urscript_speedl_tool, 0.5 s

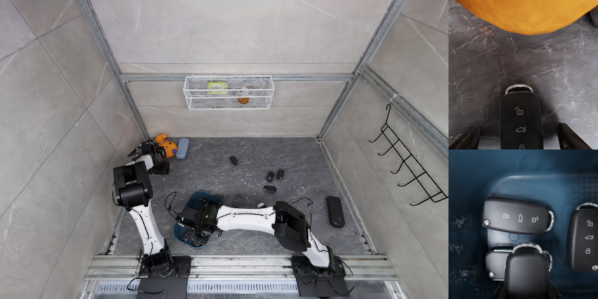R -103 833 235, -26 96 7, 36 2 93, 33. L -356 873 589, 0 91 42, 100 0 0, 68. Camera 887, 0 76 65, 100 0 0

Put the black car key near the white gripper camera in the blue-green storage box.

speedl(in_tool([0.001, 0.001, -0.002, 0.00, -0.01, 0.00]), a=5) # right
rq_move(220) # right
speedl(in_tool([0.000, 0.000, 0.000, 0.00, 0.00, 0.00]), a=5) # left
rq_move(64) # left
